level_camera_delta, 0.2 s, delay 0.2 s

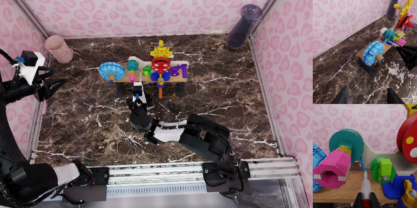R -67 706 346, -1 1 100, 100 -1 1, 12. L -327 551 302, 64 46 61, 70 -1 -72, 50. Camera 879, 0 94 34, 100 0 0

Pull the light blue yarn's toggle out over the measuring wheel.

R508515500501500502488 L500500500500500500501
